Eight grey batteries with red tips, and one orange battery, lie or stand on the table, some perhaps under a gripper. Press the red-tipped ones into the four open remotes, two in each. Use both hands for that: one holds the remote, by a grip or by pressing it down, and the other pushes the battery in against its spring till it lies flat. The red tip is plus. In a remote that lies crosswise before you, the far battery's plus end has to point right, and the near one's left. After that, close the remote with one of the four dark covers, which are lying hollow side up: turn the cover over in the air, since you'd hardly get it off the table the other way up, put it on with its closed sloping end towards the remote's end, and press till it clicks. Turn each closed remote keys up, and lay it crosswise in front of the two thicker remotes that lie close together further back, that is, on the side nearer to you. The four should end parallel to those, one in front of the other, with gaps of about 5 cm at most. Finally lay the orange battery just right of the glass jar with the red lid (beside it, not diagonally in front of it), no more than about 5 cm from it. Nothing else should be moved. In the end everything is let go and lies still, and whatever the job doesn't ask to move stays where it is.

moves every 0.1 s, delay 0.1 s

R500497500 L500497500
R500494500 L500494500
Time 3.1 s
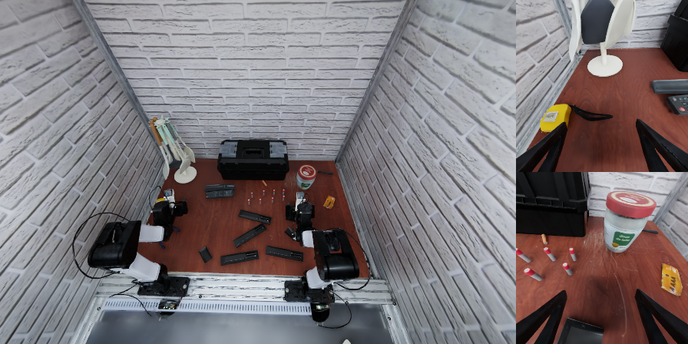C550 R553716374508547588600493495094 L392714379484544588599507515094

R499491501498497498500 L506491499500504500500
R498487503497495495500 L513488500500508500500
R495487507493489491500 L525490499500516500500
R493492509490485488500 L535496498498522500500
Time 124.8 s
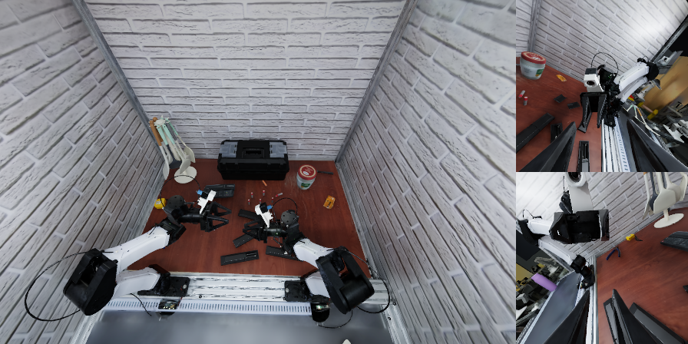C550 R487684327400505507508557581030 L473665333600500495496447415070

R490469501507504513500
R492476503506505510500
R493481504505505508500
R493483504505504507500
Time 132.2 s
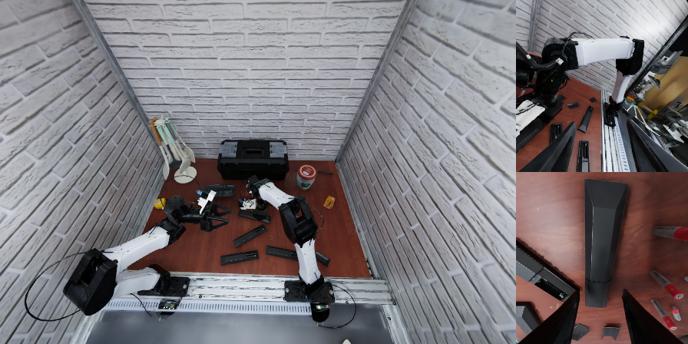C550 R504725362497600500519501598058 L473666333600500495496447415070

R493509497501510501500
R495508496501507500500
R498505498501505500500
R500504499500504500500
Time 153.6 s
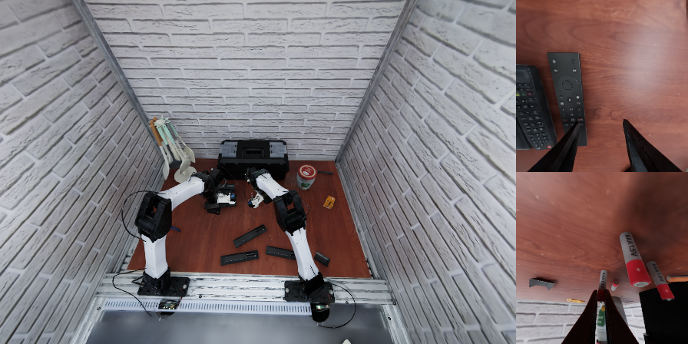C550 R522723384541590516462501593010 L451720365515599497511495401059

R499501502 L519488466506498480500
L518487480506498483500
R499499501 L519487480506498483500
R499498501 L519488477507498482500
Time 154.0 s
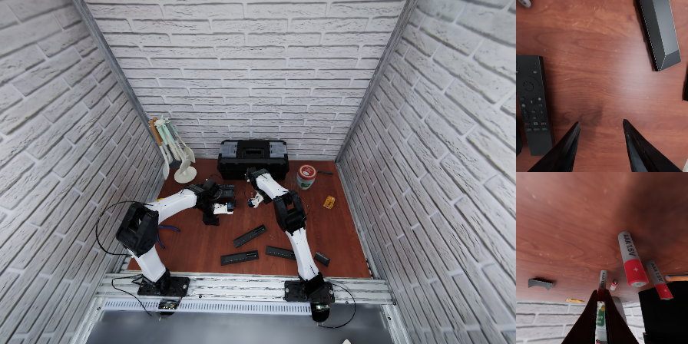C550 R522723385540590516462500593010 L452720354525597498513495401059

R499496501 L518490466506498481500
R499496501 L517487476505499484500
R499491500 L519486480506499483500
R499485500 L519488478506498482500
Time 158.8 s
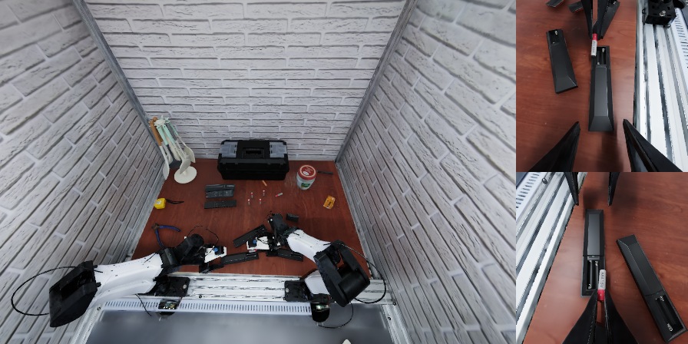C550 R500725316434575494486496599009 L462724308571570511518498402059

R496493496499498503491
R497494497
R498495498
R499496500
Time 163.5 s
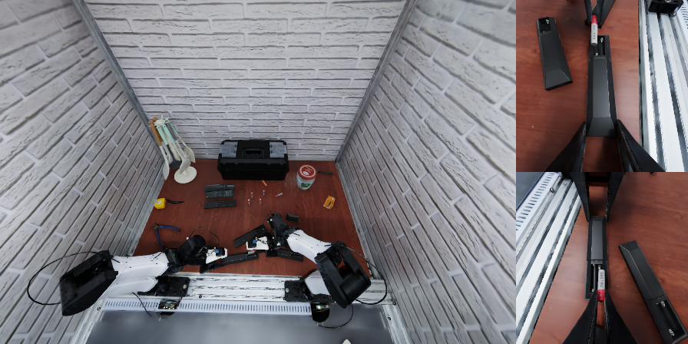C550 R499723315432573491484498599009 L462730308570571509516497401040

R496497501
R498497499
R499497499
R499501498498499499491
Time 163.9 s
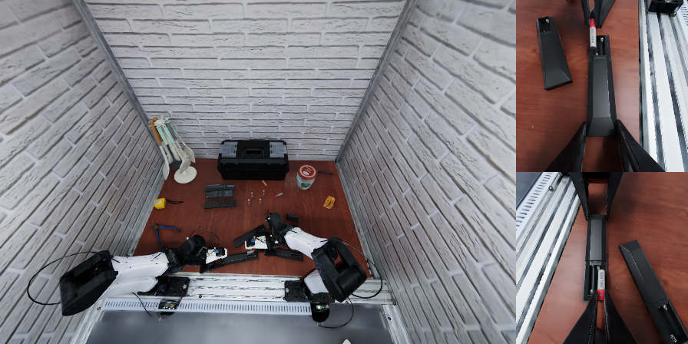C550 R498724315434574489484500599009 L462730307570571509516497401040

R500506496497499498491
R500508496496499498491
R501508496496499498491
R501506497497499498491
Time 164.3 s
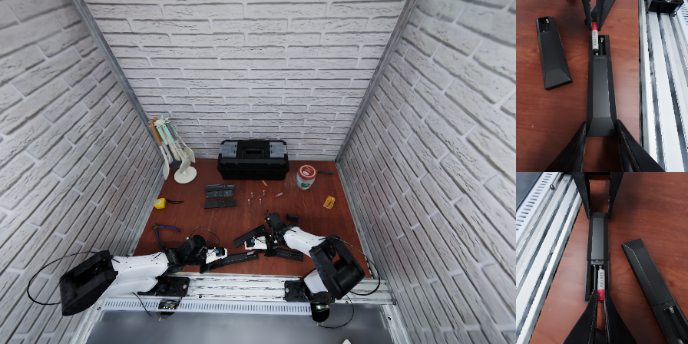C550 R498725315435575487483503599009 L462730307570571509516497401040

R500502498
R500500500500499500514
R500500500500499500511
R500500499500499500509
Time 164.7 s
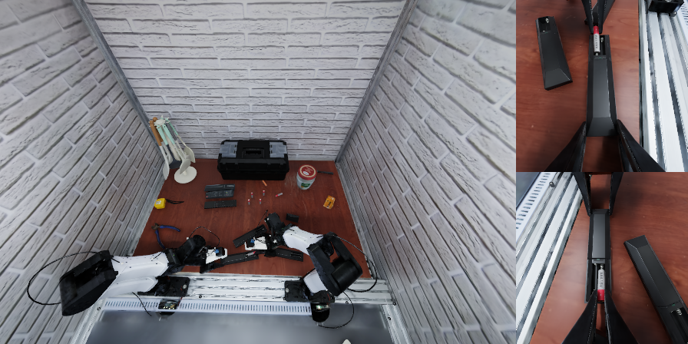C550 R499726314436575485483505598015 L462730307570571509516497401040

hold
hold
hold
R504494502501500492500
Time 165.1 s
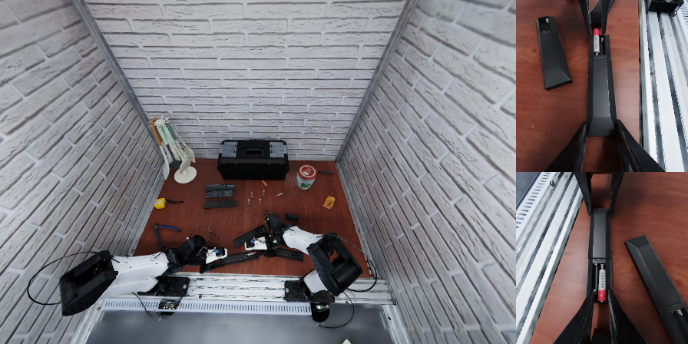C550 R499727314436575485483505598020 L462730307570571509516497401040

R509488503503499484500
R513490504504499478500
R518495501505500477500
R520503497502501480500
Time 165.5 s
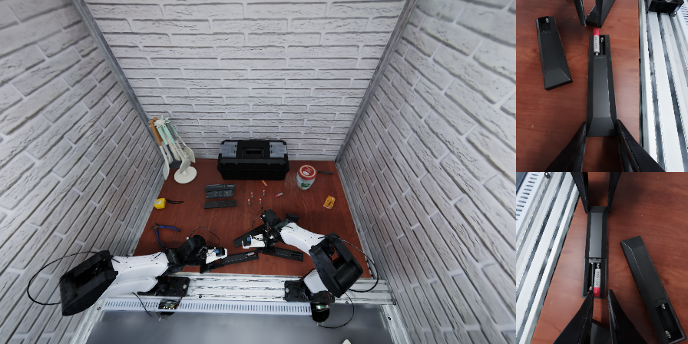C550 R499723316445583487481503598020 L462730307570571509516497401040

R520506496502502480500
R518504499503502481500
R515504501504502481500
R513504501502502486500
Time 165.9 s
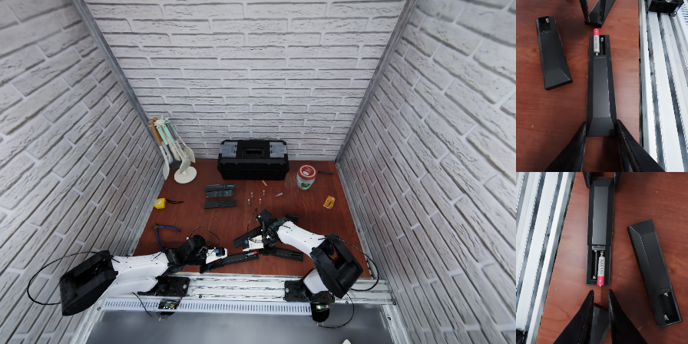C550 R503724316462592489480503598020 L462730307570571509516497401040

R511506500500503490500
R509506500500503494500
R505504500500503496500
R503503500500502498500
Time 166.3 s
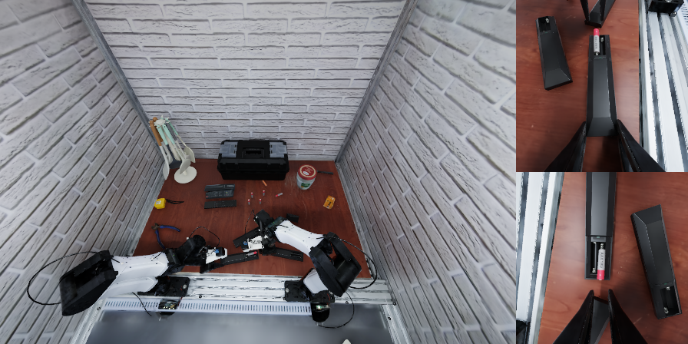C550 R505725316470595491480503598020 L462730307570571509516497401040

R503503499
R502502499
R502502499
R502502499
R502502499
R502502498
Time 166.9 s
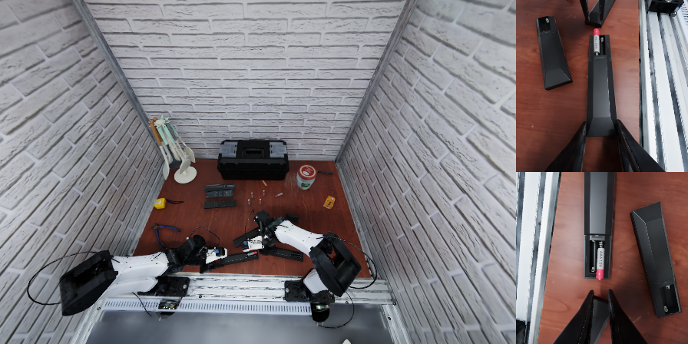C550 R505725316470595492481503598020 L462730307570571509516497401040

R502502498
R501502498
R501502498
R501502498
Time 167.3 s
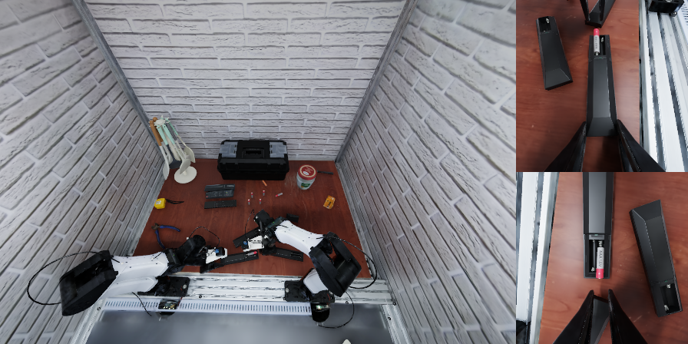C550 R505725316471595492482503598020 L462730308570571509516497401040

hold
hold
hold
hold
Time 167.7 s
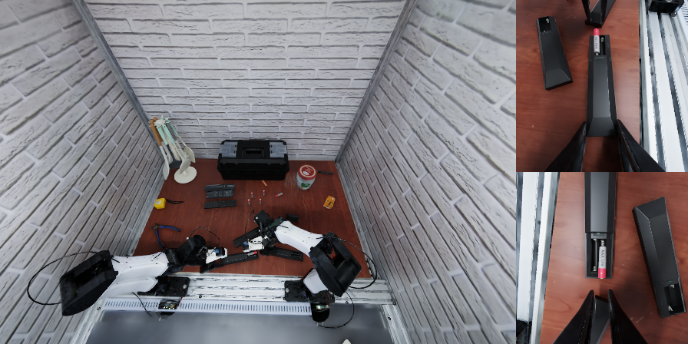C550 R506726316471595491482504598020 L462730308570571509516497401040

R499500501500500500480
R500501501500500500480
R499502501500500500494
R499502501
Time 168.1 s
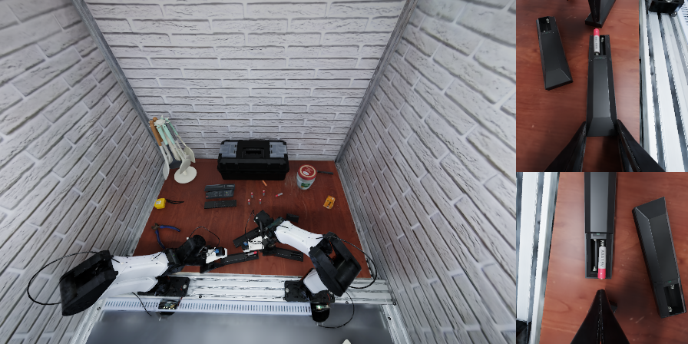C550 R505726316471595491482504598000 L462730308570571509516497401040

R494502499
R489501498
R486501498
R484499500
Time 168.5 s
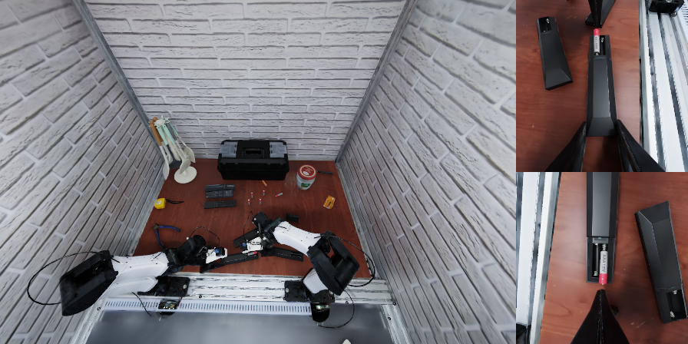C550 R504727314472595490481504598000 L462730308570571509516497401040

R483497503
R481496505502502501500
R484496506502502502500
R487498506502502502500
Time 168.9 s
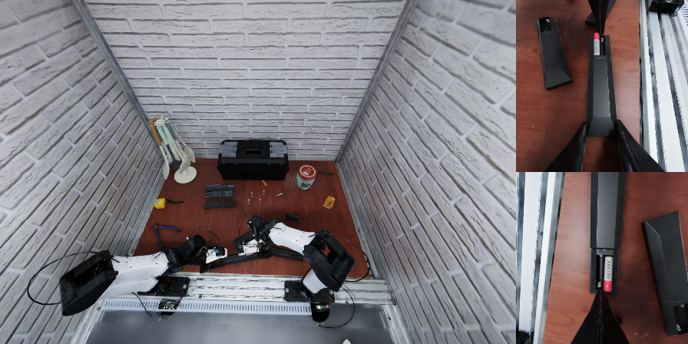C550 R501728313474596489481506598000 L462730308570571509516497401040

R496495508502502503500
R503494510502501504500
R503488509502500504500
R502482507502500504500
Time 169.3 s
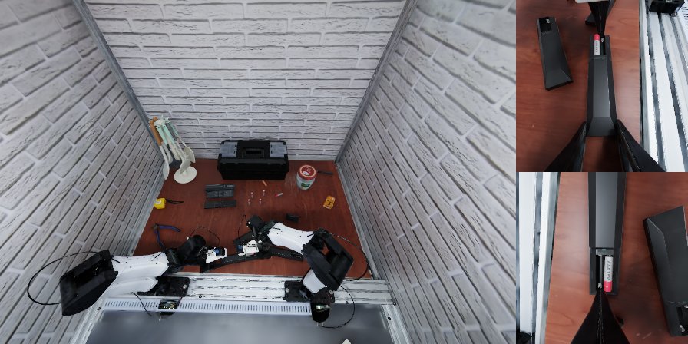C550 R501728313475596490483506598000 L462730308570571509516497401040

R487480501502498504514
R475481497501499503507
R476486499501499503500
R484494499
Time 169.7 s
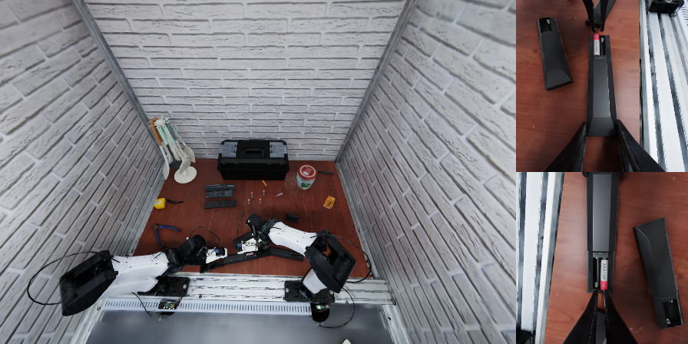C550 R498725313472596491481503598006 L462730308570571510516497401040

R496503502
R497506503
R498509504
R499511503
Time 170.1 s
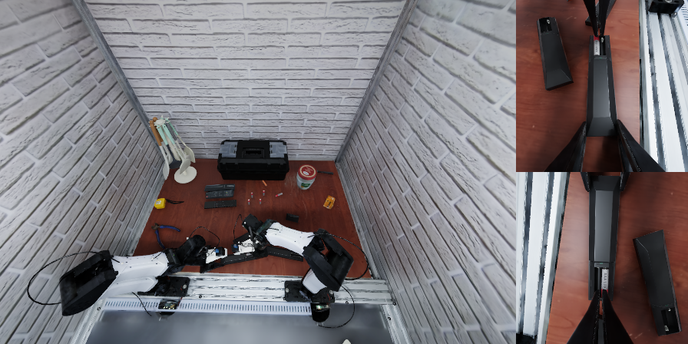C550 R496725313472596491481504598004 L462730308570571510516497401040

R502512501499501499500
R504511500499501498500
R512515496497501494500
R519520491496501491500
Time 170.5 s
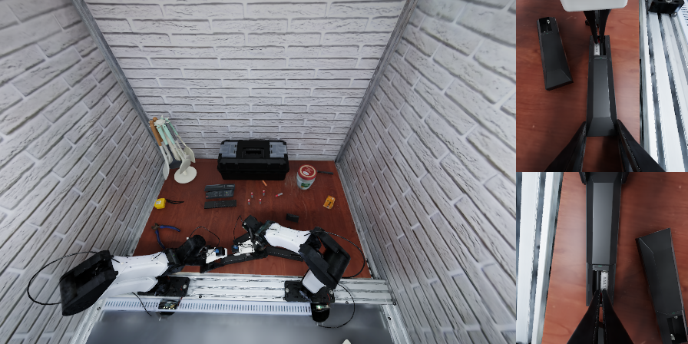C550 R496728313472596491481504598004 L462730308570571510516497401040

R507501499500501498500
R495483506504501505500
R494475502502501503521
R493467498500501501521
R494472498499501500512
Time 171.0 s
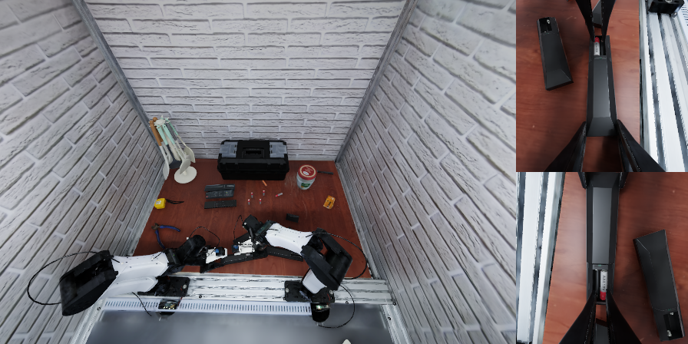C550 R495726313471595492482503598018 L462730308570570510516497401040

R496480499
R501489499
R501491499
R499491501
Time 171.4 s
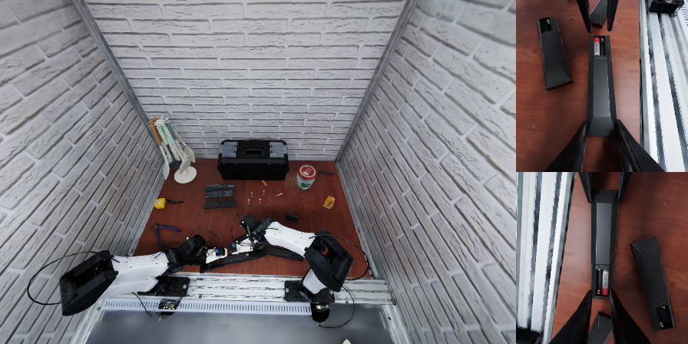C550 R494722312472596490482505598024 L462730308570570510516497401040

R497491502
R497491503
R497493503
R498496502
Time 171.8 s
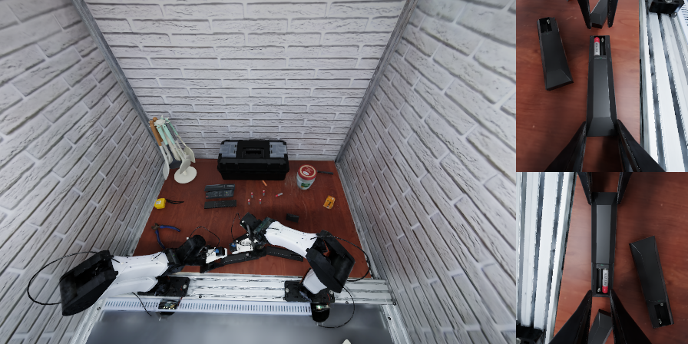C550 R494720312472596491482504598024 L462730308570570510516497401040

hold
hold
hold
R500496500500500500505
R500491500500500500505
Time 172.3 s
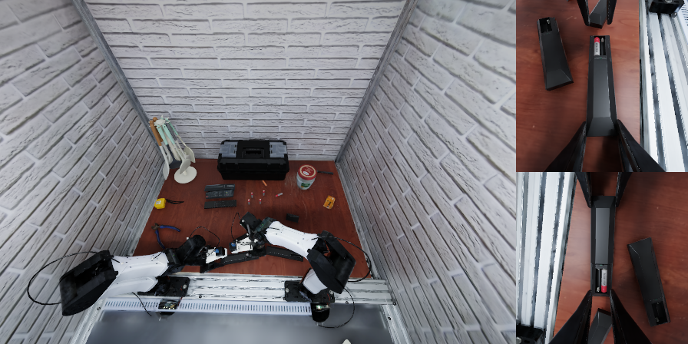C550 R494719313471595491482504598025 L462730308570570510516497401040

R505488511
R510487521500501500500
R516492532500502499500
R520500537
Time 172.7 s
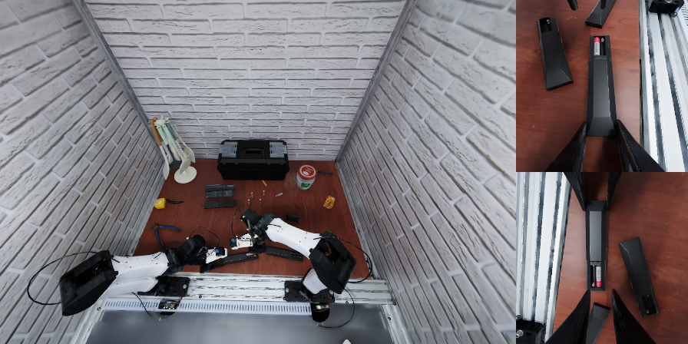C550 R495715317470595494485502599029 L462730308570570510516497401040

R521507536498500498500
R516510523497498498500
R514509522497497499500
R514507526498497500500
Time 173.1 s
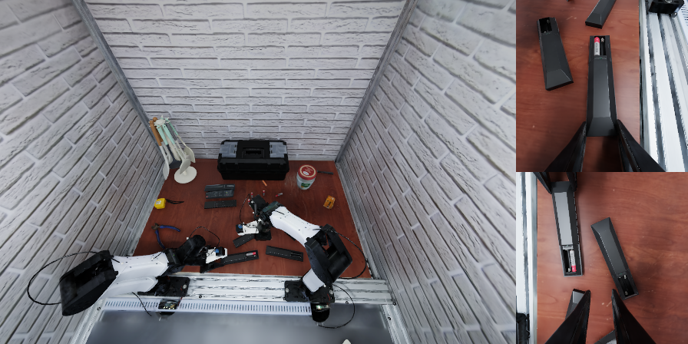C550 R501715329472596496490501599029 L462730308570570510516497401040

R516508534498498500500
R514508526
R513509524497498500500
R514509525497498500500
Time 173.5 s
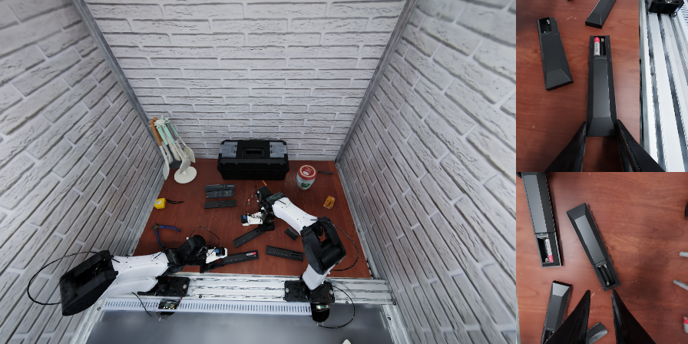C550 R505715340472596498492500600029 L462730308570570510516497401040

R517509532497499500500
R515509525497499500500
R514509523497498500500
R515510524496498500500
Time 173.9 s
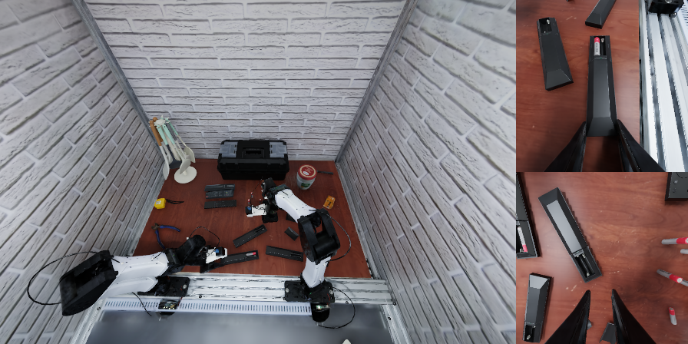C550 R510716351473596499494499600029 L462730308570570509516497401040

R517511532496499500500
R515511524496500500500
R515512522496499500500
R515511522495499500500
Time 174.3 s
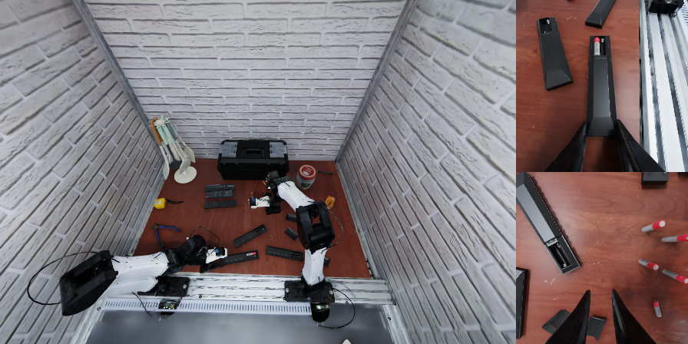C550 R514716362473596501496498600029 L462730308570570509516497401040

R518512531496500500500
R516513523496500501500
R517513520495500500500
R516513522495499500500
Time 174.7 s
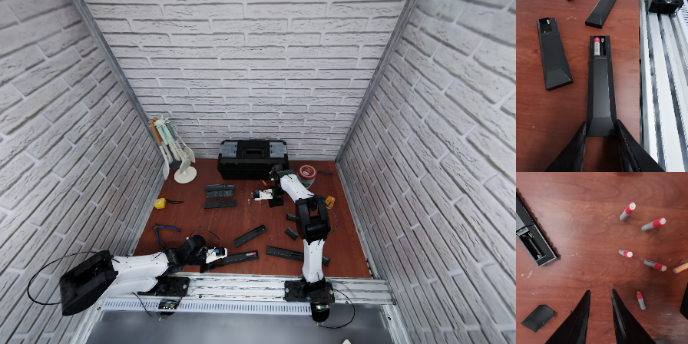C550 R519717373473596502498497600029 L462730308570570509516497401040

R517513531495500500500
R516515521495500500500
R517516517494500500500
R515516514493500500500
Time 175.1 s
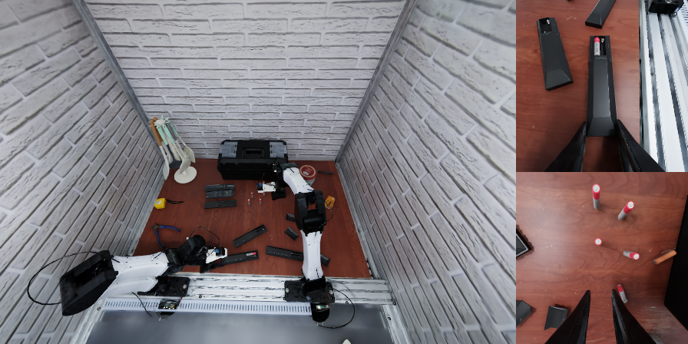C550 R523717384474596504500496600029 L462730308570570509516497401040

R514515520494500500500
R515517517494500500500
R513517507493499500500
R510519502493499500500
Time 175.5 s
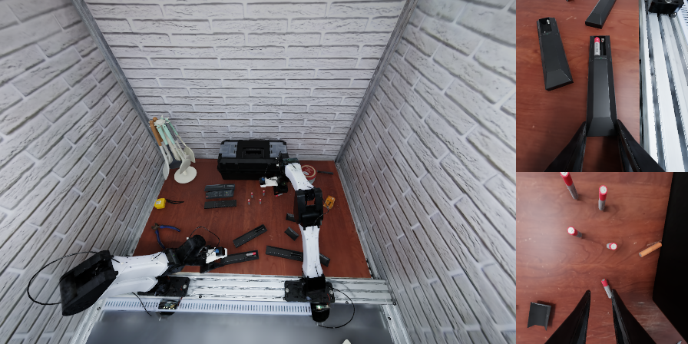C550 R526718393474596505501496600029 L462730308570570509516497401040

R508520499494499500500
R507522500494499500500
R508523500494499500500
R508522502495500500500
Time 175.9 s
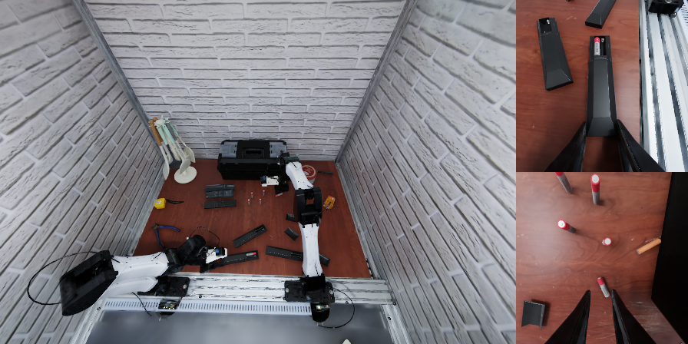C550 R527719396474596503501497600029 L462730308570570509516497401040

R507520499495500500500
R506521496495499500500
R505522496495499500500
R505521495495499500500
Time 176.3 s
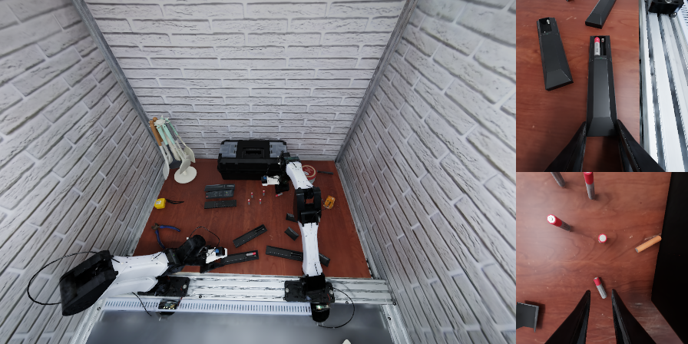C550 R528720397474597503502497600029 L462730308570570509516497401040

R505521496495499500500
R505519496496499500500
R505519496496499500500
R505518496496499501500
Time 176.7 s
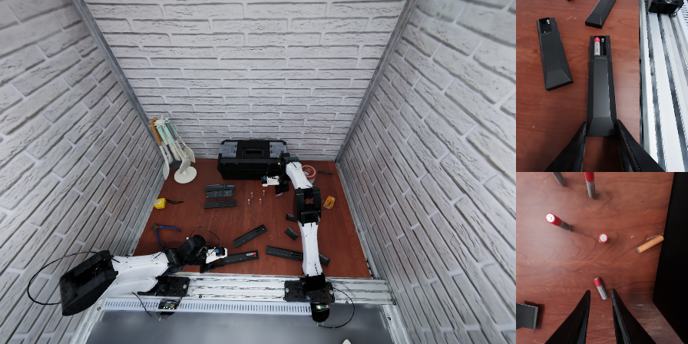C550 R528721396474597503501498600029 L462730308570570509516497401040

R505518496496499501500
R504517496496500501500
R501513496497500501500
R498506497
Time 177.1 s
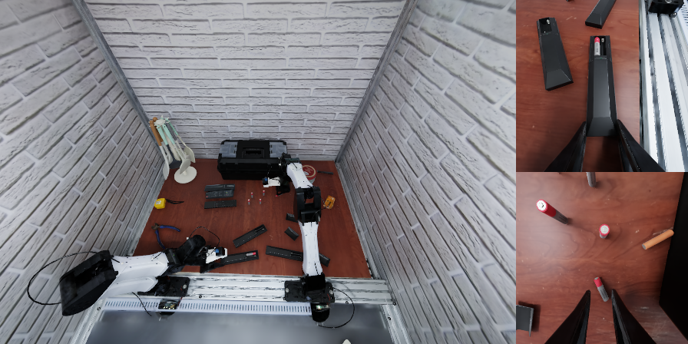C550 R530725396475597500501500600029 L462730308570570509516497401040

R497500499
R497498500
R498498500
R498498499
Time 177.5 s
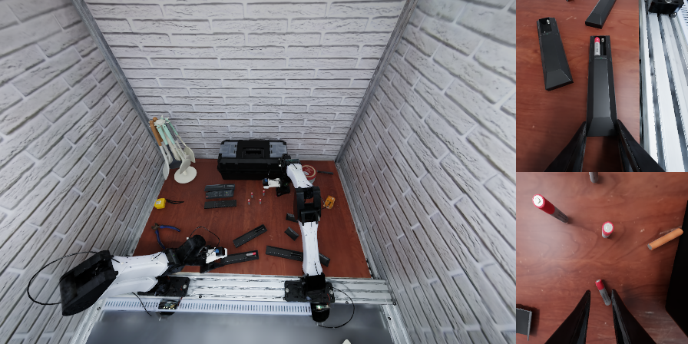C550 R530726396474596499501501600029 L462730308570570509516497401040

R499498499
R499498499
R500497500
R500497501
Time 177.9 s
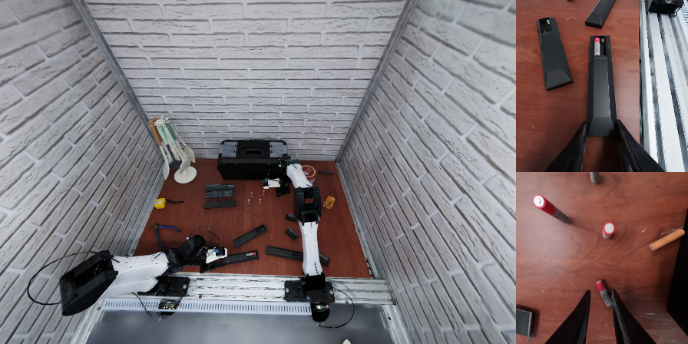C550 R530726395473596499501502600029 L462730308570570509516497401040

R500497501
R500497501
R499503500
R499510500500499500500
R499514500
R499514501
R499514501
R499513501
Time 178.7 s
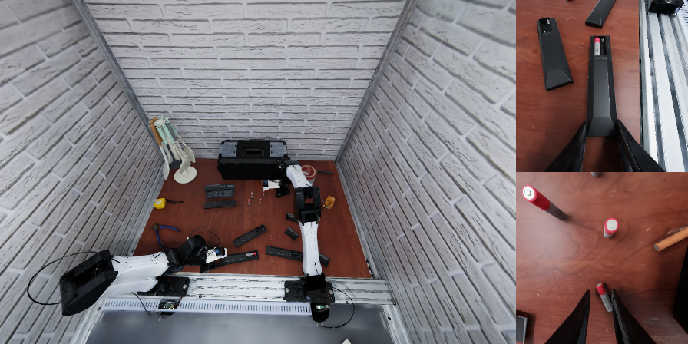C550 R530729395473596499501502600029 L462730308570570509516497401040

R499512501
R499512500
R499511499
R499509500
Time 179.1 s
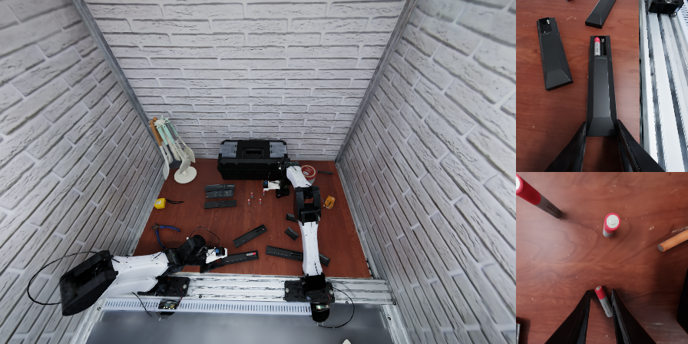C550 R530731395473596499501501600029 L462730308570570509516497401040

R499508500
R499507500
R499507499
R499507499
R499507499499499499470
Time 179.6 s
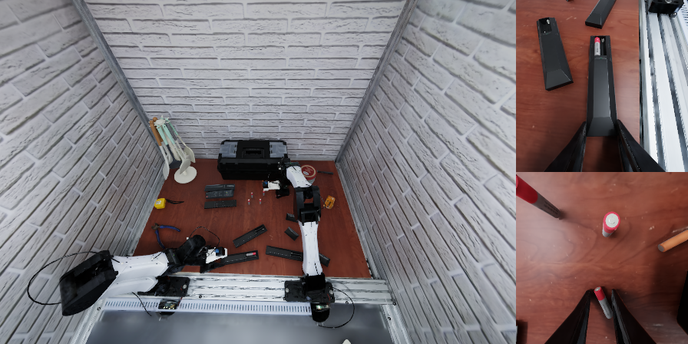C550 R530731396473596500501500600029 L462730308570570509516497401040

R499507499499499499470
R500506498499499499488
R500506498499499499491
R500506498499499499491
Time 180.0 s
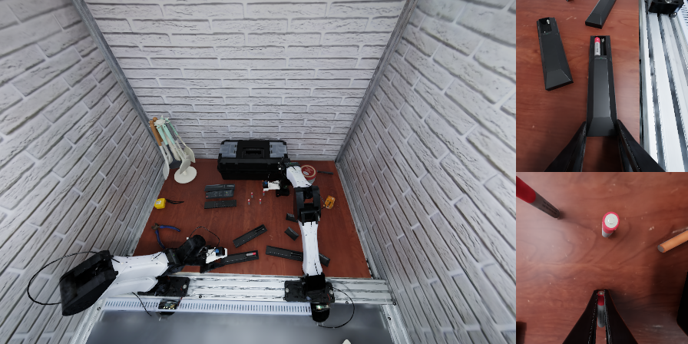C550 R530732396473596500501500600009 L462730308570570509516497401040

R500506498499500499491
R500499498
R500493498
R500485498
R500477498
R492463483499499501491
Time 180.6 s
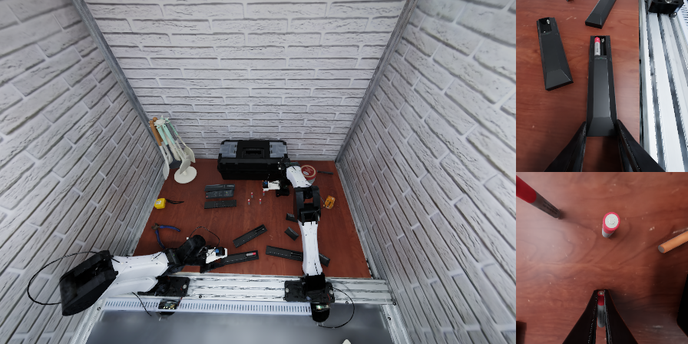C550 R529731396473596499500501600009 L462730308570570509516497401040

R486450468500498503491
R481450458502498504491
R477449457504499506491
R476455465507500507491
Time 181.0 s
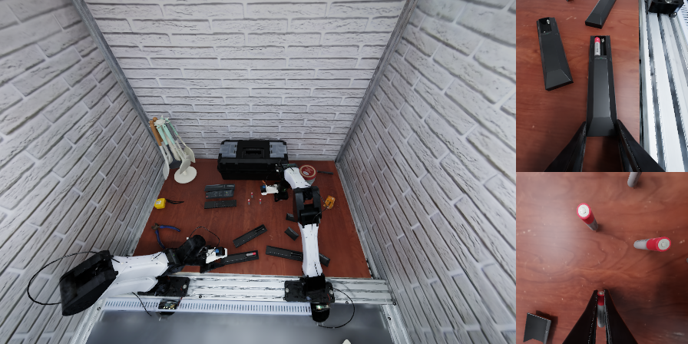C550 R526728384474596491496508600009 L462730308570570509516497401040

R482464483508501507491
R483469484508502507491
R482471481508502507491
R479470471508502508491
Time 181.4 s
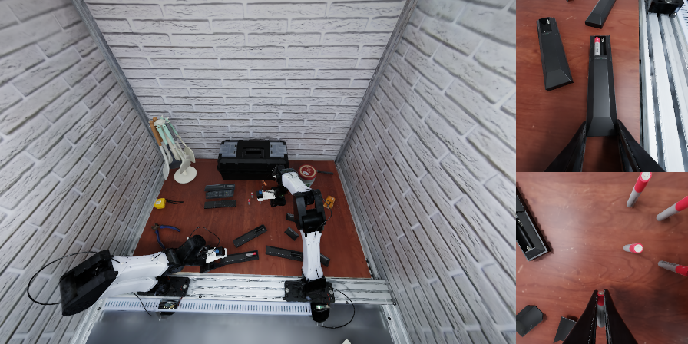C550 R521724373471595490494508599009 L462730308570570509516497401040

R481467482509502507491
R479467485509502508491
R479470483509502509491
R477473472507501509491
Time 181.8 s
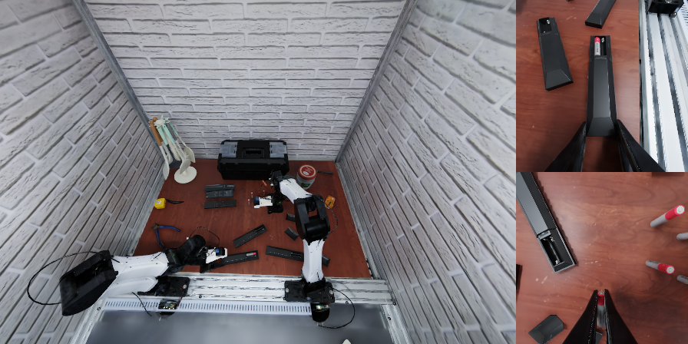C550 R515723363468594491492507599009 L462730308570570509516497401040

R481472480507502508491
R480471483507502508491
R479473480507503509491
R477476470506502509491
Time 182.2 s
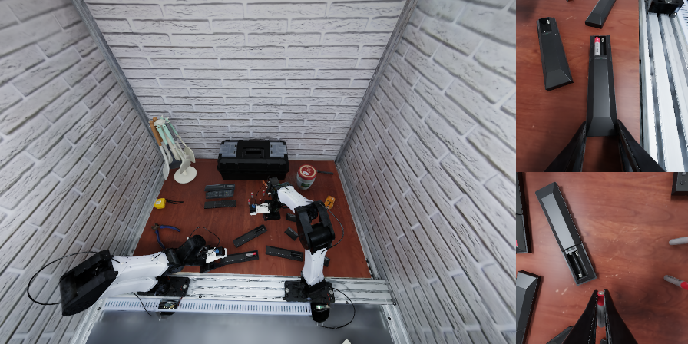C550 R510721353464593491489506599009 L462730308570570509516497401040

R480475479506502508491
R479474482507502509491
R479476481507503510491
R477479470505502510491
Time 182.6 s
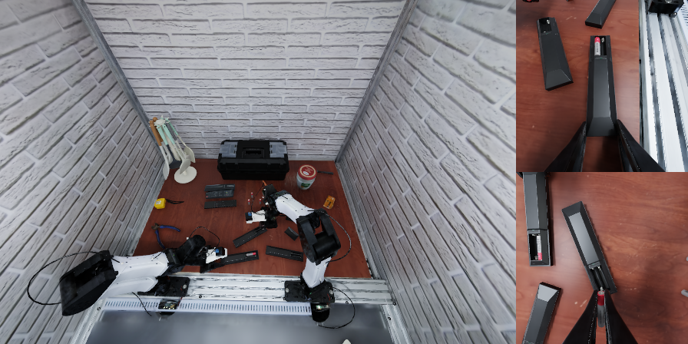C550 R505721342462592491487505599009 L462730308570570509516497401040

R480477479505502509491
R478477482506503510491
R477479480506503510491
R475481470505502510491
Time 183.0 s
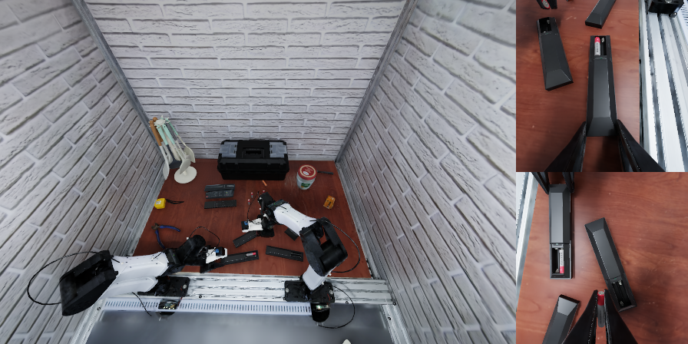C550 R501720332459591490485504599009 L462730308570570509516497401040

R479479480505503510491
R478479482505504511491
R478481482504504511491
R477483477504503510491
